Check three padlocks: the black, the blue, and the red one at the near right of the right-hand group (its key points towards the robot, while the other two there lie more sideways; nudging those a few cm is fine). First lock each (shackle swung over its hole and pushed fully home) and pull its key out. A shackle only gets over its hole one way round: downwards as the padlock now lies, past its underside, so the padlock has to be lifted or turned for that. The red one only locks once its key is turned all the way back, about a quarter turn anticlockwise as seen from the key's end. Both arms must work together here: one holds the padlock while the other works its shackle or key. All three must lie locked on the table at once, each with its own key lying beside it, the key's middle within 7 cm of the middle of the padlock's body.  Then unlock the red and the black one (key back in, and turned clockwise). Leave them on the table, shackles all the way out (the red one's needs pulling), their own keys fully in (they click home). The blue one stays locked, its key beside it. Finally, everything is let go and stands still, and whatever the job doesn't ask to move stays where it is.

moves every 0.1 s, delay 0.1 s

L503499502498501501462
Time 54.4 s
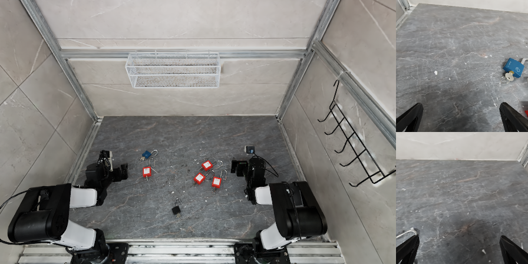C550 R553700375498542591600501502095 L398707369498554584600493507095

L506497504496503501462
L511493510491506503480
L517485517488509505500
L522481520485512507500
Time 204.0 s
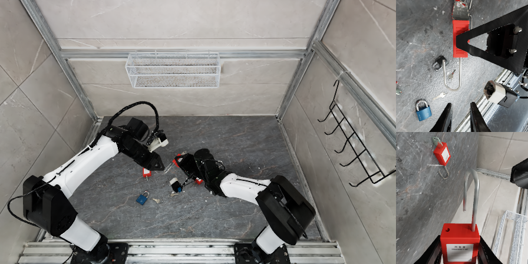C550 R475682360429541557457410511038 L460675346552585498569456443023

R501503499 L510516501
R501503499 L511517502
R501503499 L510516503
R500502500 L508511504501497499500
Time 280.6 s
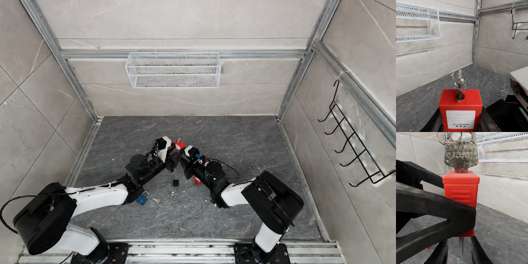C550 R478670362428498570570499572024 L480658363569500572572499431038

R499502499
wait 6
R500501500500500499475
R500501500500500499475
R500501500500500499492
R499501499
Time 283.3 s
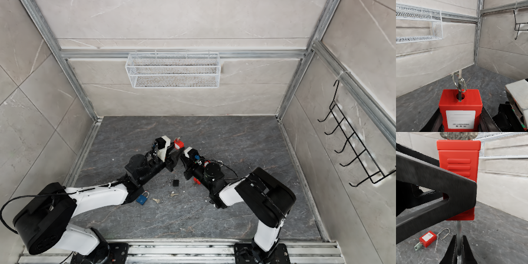C550 R478675363429498570570499571003 L479658363568499573573499432038

R503515497 L502501498
R503513497 L502500498
R503512496 L502499498
R503512497 L502498498
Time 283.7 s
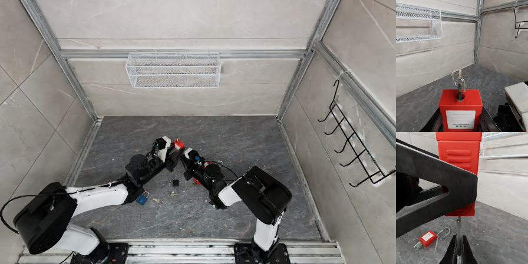C550 R478676363429497570570500571003 L479658363568500573573500432038

R503512497 L502498498
R503512497 L501498498
R503512497 L501498499
R502511497 L501498499
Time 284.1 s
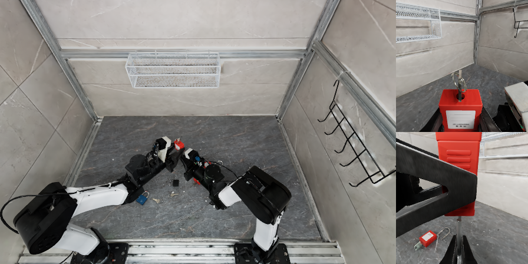C550 R478676362428497570570500572003 L479659363569501572572500431038

R502509498 L500497500
R501508499 L500495501
R501507500 L499495501
R500507500 L499495501
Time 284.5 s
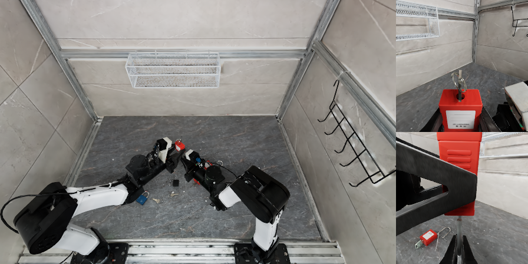C550 R478677362428496570570500572003 L480659363570501572572500430038

R500507500 L499495501
R500506500 L499494501
R501501500 L499494501
R500495500 L499494501
R500495500499500498522 L499494501
R500495500499500498522 L499494501
R500494501499501499516 L499496501503499501490
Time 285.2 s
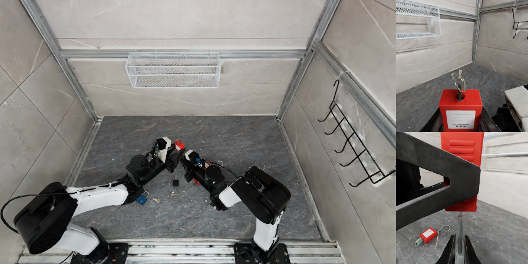C550 R478680362428502570570498572023 L480657362570498572572495430038

R500484501502501503500 L498503502502499505490
R500478501503501505500 L498507502501499506490
R500475501504500507500 L499507502501499506490
R506475496504500507500 L499508502500499506490
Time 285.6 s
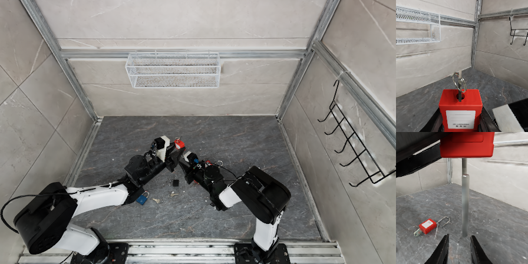C550 R479682361428505569569498572024 L480656362570496572572496430038

R511478491504500506500 L499508502499499505490
R518486480502498502513 L499507502499499504490
R523494473501496498513 L499505501
R517500474501492491507 L491503501
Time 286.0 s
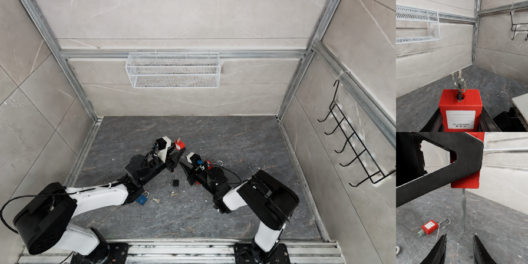C550 R483678356428503569569497572036 L480658362570499572572499430038

R507506479501489485500 L483501501
R497514485500487481500 L470505499496500502490
R493522487498486478500 L461514496492500505490
R492522491497488481500 L468523493490501506490
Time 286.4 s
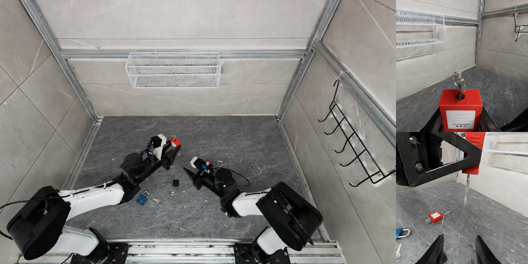C550 R486679350422513561560487579036 L472654364567499574574500433038

R490517493498487481500 L474536491484502511490
R488515494499486481500 L478548490478502515490
R488514493499485479500 L474556489473501518490
R488516492499484477500 L472556488471500518490
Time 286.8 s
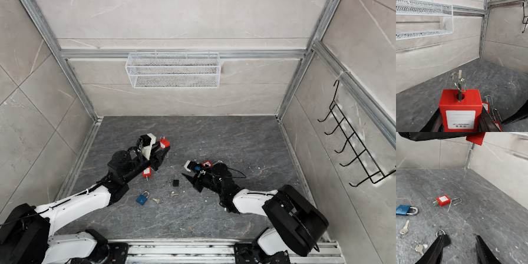C550 R483684349419529551547478586036 L462659363565514575576499435038

R489517490498484476500 L472555488471499519490
R489519489498484476500 L473551489471499518490
R490521488497484476500 L472549487471499518490
R490525486496483475500 L470549486471499518490
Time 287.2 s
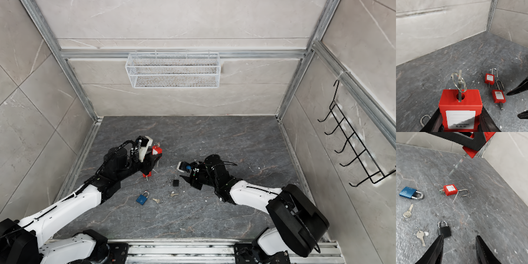C550 R480685348421545542530469590036 L453670361557542570579497438038

R491529485495483474500 L470549484471499518490
R492531485495483473500 L470550483470499518490
R493531485495483473500 L469552483469499518490
R495530486495484473500 L468554482469498518490
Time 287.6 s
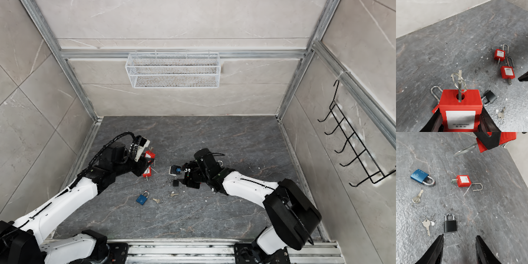C550 R475690346428563528507466594036 L443678360546566560581497441038

R497529486496485473500 L466553481469497518490
R498529486496485473500 L465551480470497518490
R499529486496486472500 L464548480470497518490
R500529487496486472500 L463546479470497518490
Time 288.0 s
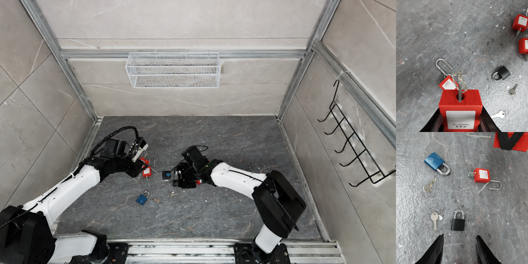C550 R471695344440578517485468593036 L434689358531585543583497445038

R502528486496486472500 L463545478470496519490
R504528486496486471500 L463545477470496519490
R505527486496486471500 L465544475470496518490
R505527485496486471500 L465542474471496517490
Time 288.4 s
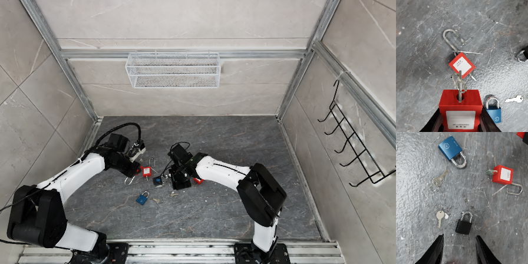C550 R468700342457590510465473590036 L424699357515596524585500448038

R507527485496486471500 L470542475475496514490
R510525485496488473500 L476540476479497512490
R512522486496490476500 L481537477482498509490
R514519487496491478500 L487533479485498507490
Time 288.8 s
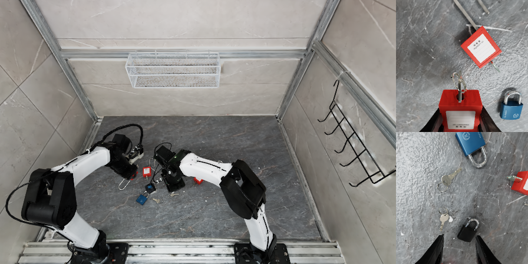C550 R465705340475597505449482584036 L418708355503599510586502450038

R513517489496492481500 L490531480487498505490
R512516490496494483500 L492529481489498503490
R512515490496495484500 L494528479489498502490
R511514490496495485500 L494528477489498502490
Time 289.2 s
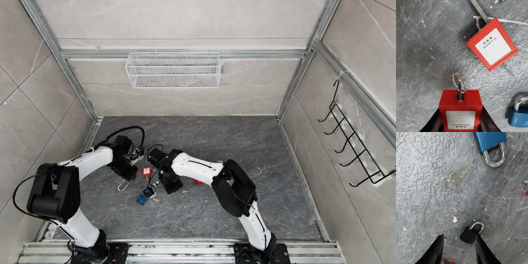C550 R465707339485599504443488581036 L417711356501600509586503450038

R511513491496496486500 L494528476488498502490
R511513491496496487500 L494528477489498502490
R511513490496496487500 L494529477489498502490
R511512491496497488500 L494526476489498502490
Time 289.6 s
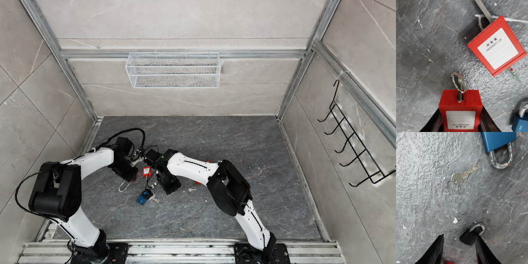C550 R464708339490599504440491579036 L417714356501600509586504450038

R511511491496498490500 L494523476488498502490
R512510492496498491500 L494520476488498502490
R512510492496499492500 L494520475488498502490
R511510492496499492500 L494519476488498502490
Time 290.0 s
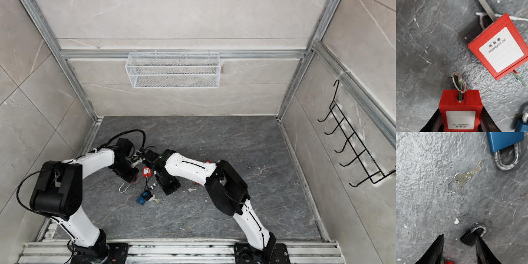C550 R465708338493600503438493578036 L417715356501600509586504450038

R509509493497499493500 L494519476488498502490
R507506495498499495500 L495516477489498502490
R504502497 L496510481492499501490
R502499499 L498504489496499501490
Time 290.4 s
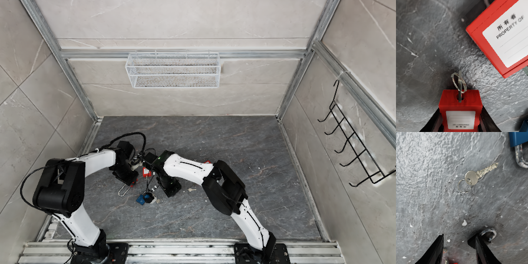C550 R467711336499600500437499578036 L415719352500600501587501450038

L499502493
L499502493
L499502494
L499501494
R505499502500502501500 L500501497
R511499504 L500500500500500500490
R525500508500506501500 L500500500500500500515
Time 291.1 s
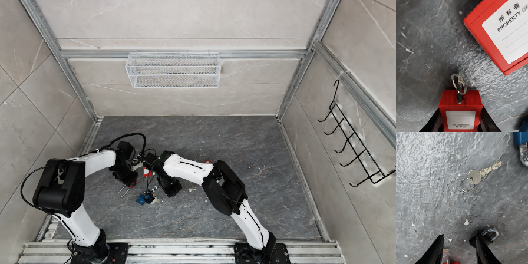C550 R467711336500600500437500578036 L415719352500600501587501450038

R537498511500508501500 L500500500500500500515
R529492512501507503500 L500500499500500500514
R527486516503507505500 L500499502
R526487514504507506500 L501499504
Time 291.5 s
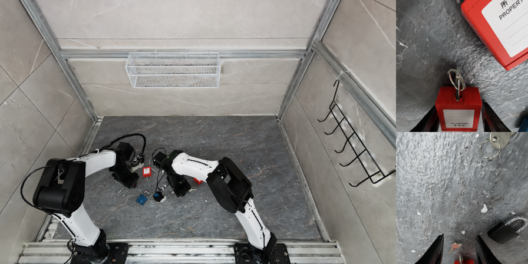C550 R479713340502600498444503583036 L415720350499600499587501450051

R524491509502505504500 L501499504
R519492508502505504500 L501493504
R514492509502504504500 L501486504
R510493504502503503500 L501479504
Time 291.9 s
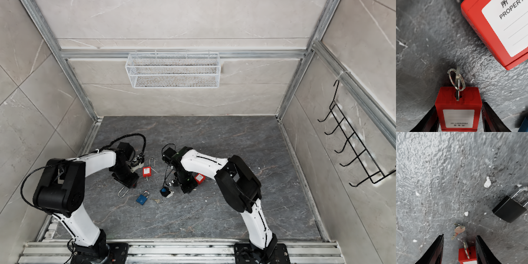C550 R486713342502600498448502585036 L415720350499600499587500450051

R506492502502502503500 L501473505
R502492501502501503500 L501471507503500499500
R502492501502501503500 L501472506503500499500
R502492501502501503500 L501477504
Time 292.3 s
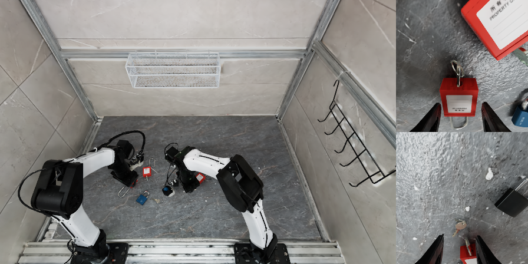C550 R487713342501600499449502586036 L415715350499600499587500450051

R502492501502501503500 L501482503
R501493501501501503500 L501483504
R500496501 L501481505503500499500
L502479506504500499500
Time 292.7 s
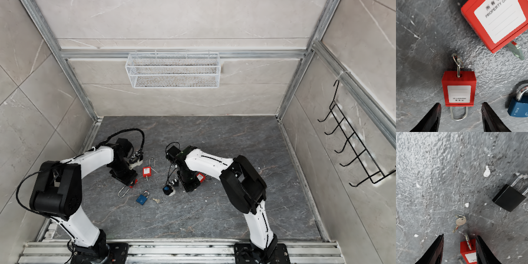C550 R487710343499600501449499586036 L415713349499600497587500451051

R500502498 L502478507504500499500
R499501498 L502481506504500499500
L502485506504500499500
L502487505504500499500
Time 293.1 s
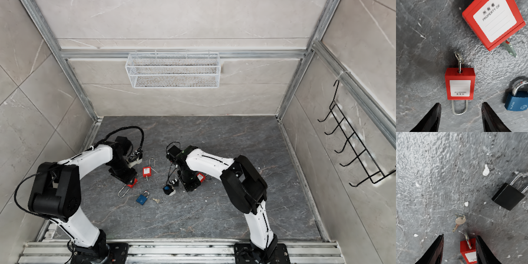C550 R487711342499600500449499586036 L415710350499600497587500451051

L502488506504500499500
L502488506504500499500
L502488506504500499500
L502490506504500499500
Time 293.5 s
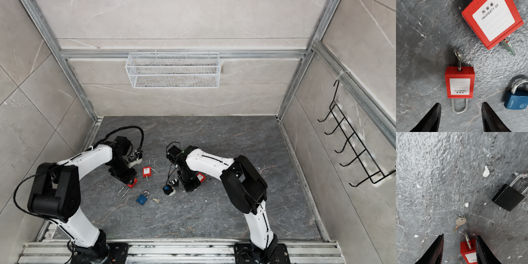C550 R487711342498600500449499586036 L415709350499600498587500451051

L502493504
L501498502
hold
hold
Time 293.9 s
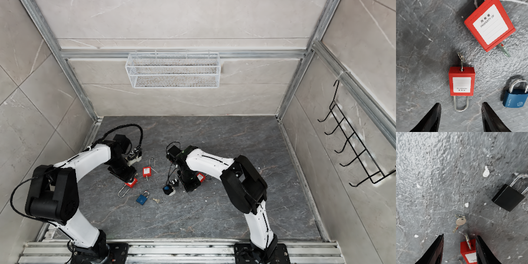C550 R487711342498600500449499586036 L415707351499600501587501451051

hold
R500504501501497499500
R501507502501495499500
R501512502501495499500
R501517502500495499500
R502520501500496498500
R503521501500497498500
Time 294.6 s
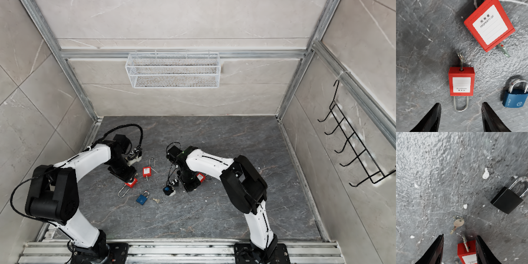C550 R486712343497600501445497584036 L415707351499600501587501451051

R503521500499498498500
R504522499499499497500
R503522500499499497500
R503522500499500497500
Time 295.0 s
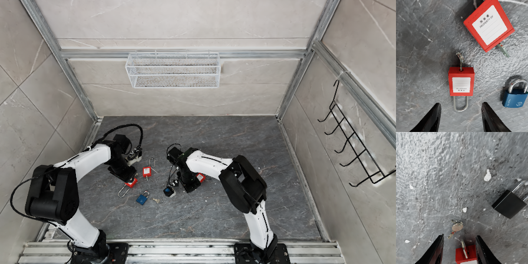C550 R486714343497600502444497583036 L415707351500600501587501451051

R504520499499500497500
R504517499499500497500
R504514499499500497500
R504513499499500497500
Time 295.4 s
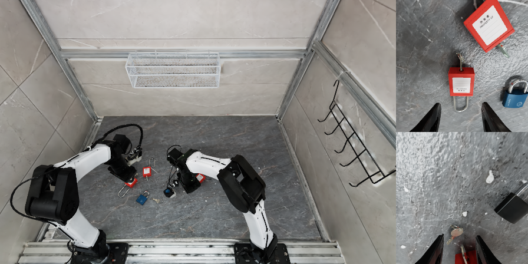C550 R486716343496600502444497583036 L415707351500600501587501451051

R505513499499500497500
R505513499498500497500
R505512498499500497500
R504508499
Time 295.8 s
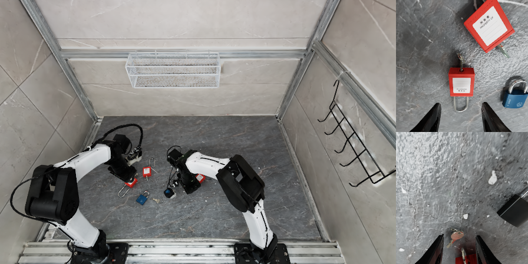C550 R487718343498600500444499583036 L415707351500600501587501451051

R502503500
hold
hold
hold
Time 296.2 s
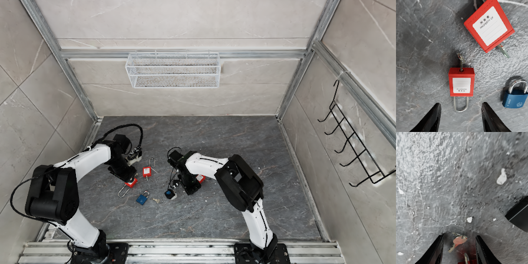C550 R487719343499600501444499583036 L415707351500600501587501451051

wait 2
R499501500
R498505499500499500500
R498506499
R499507499
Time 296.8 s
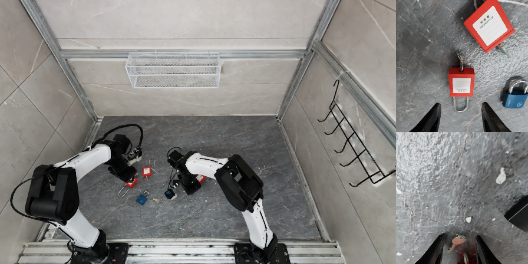C550 R487720343499600501444499583036 L415707351500600501587501451051

R500507499
R501506499
R501504499499500500493
R501503498499499500493
R501503498499499500486
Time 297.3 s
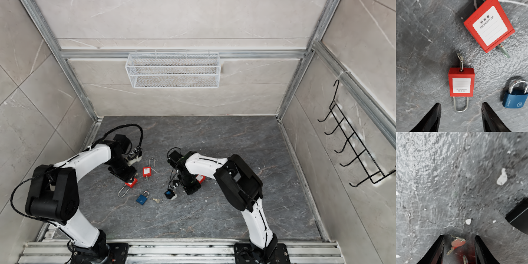C550 R487720343499600501444499583030 L415707351500600501587501451051

R500503498499499500486
R499503499500500500486
R499503499500500500488
R499503499500500500490
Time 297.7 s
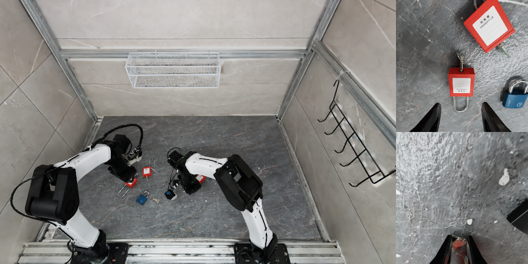C550 R487720343499600500444499583016 L415707351500600501587501451051

R500503499500500500490
R500503499499500500494
R500503499499500500494
R500503499500500500494
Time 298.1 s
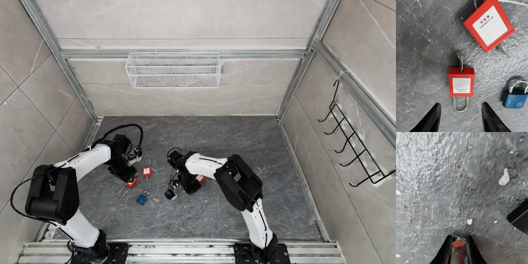C550 R487720343499600500444499583016 L415707351500600501587501451051

R500502499
hold
R501501499
R500500500
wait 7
R500492500
R500485500
R500470501501501502490 L504499500500503501500
R500455503502501504490 L508498500500505501500
R499449504502501505490 L509497500500505501500
R501443511505504513490 L520495498499511501500
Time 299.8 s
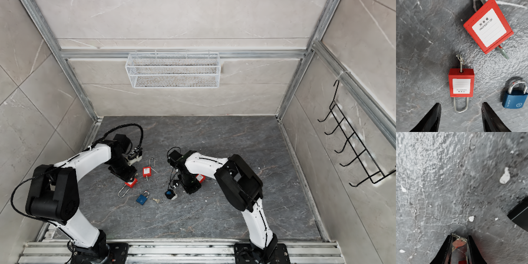C550 R488717343500600500444500583016 L416707352500600502586501449051

R503443516507506520490 L529493497499517501500
R505447517507508524490 L538491496498522501500
R503452518507507527490 L541491495498525501500
R497464512506504521490 L529494495498519501500
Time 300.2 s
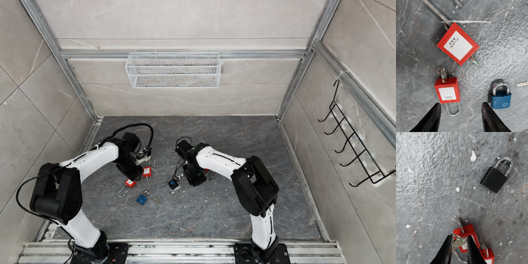C550 R492705348484598507453487587016 L427704353500600503576501435051

R494464513507504523490 L529496493498520502500
R493461515508504525490 L532497493497522502500
R493464512507503521490 L526498495498518502500
R494457517509504523490 L530499495498521502500
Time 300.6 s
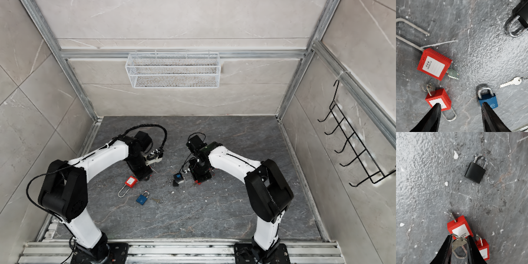C550 R494700352469594512462476589016 L438702353500600502562501421051

R493455518510505526490 L532501494498522502500
R494462512508504522490 L525500495498518502500
R495457516509505524490 L530503494499521501500
R493453519510505526490 L531504494499522502500
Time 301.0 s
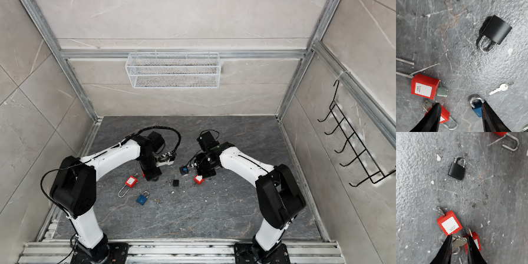C550 R495695356456588519471466589016 L448703352500600501547501412051

R493458514509504523490 L525504496499519502500
R494454516510505524490 L530506496499521502500
R493450518511506526490 L532508496499522502500
R493454515509504523490 L525507497499519501500
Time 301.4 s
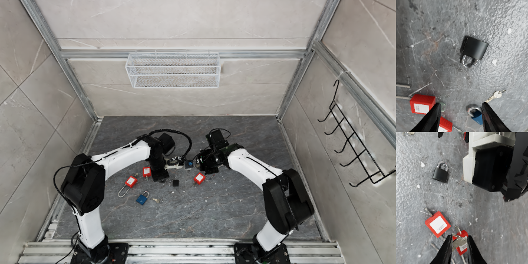C550 R496690360443578526483458589016 L458704352500600501530501404051

R496450518510505525490 L528508495499520501500
R496446519512505528490 L528509495499521501500
R498443519513507531490 L528507498500519501500
R498438521514507532490 L524507496499517501500
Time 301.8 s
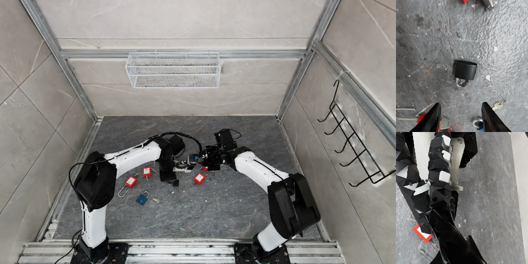C550 R499685364433566535499452588016 L467707352500600501512501401051

R497433523515507533490 L512504495499511501500
R498431523516506533490 L504501496499507501500
R499431521516506532490 L500500496499505501500
R499433518516505530490 L500500496499504501500
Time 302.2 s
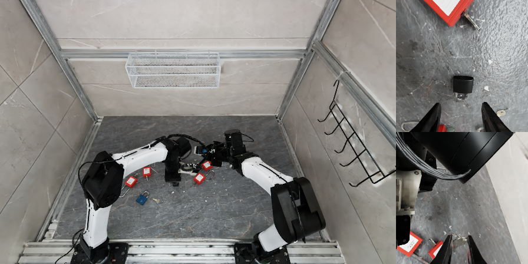C550 R501678371424546547521449584016 L470708352500600501505501400051

R498435515516504526490 L500500496499503501500
R499439512515503523490 L500500496499503501500
R499444510514502520490 L500500496
R500451508512501517490 L500500497
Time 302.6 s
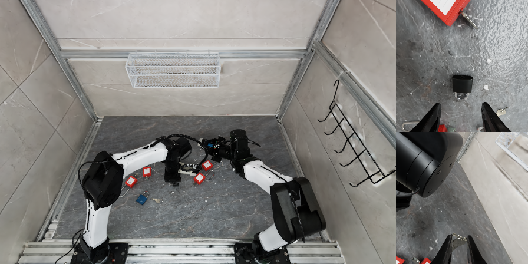C550 R501670376421527554536448578016 L470708352500600500503500400051

R500456506511501515490 L500500498
R501461505510501513490
R501466504508501512490
R502467505508501512490
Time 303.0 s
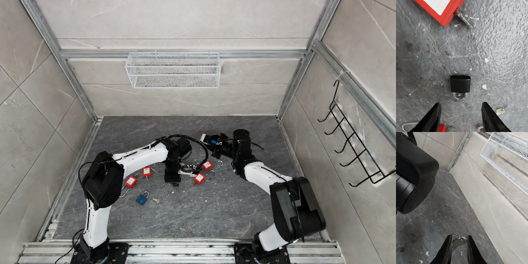C550 R502664377420517557542449575016 L470708351499600500502500400051

R501469504508501510490
R501471503508500508490
R500473501507500507490
R500475500507500506490
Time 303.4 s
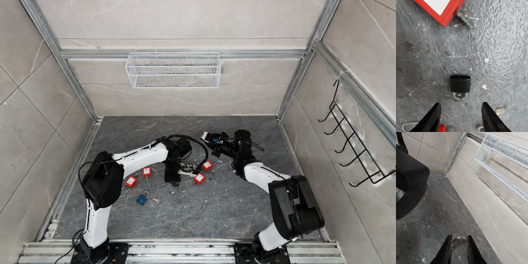C550 R502662379420513559546450573016 L470708351499600500502500400051

R500477500506500505490
R500478500506499504490
R500480500505499503490
R500483499504499503490
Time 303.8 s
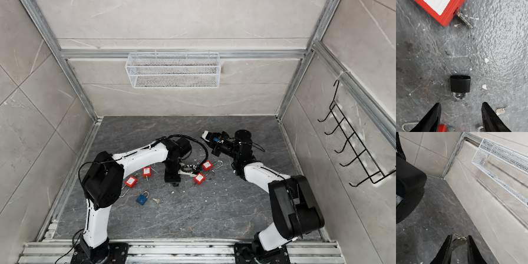C550 R502660379420509559547449572016 L470708351499600500502500400051

R500486499504500502490
R500487499503500501490
R500490499
R500491499
